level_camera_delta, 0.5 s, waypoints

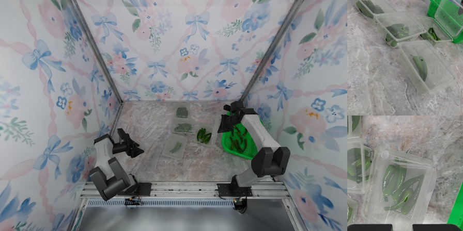R 296 730 436, -33 89 30, 93 37 -8, 0. L -218 758 331, 80 41 44, 59 -38 -71, 74. Camera 886, 0 78 62, 100 1 0

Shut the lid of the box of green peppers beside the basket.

R438514543513505499500 L500500500500500500499
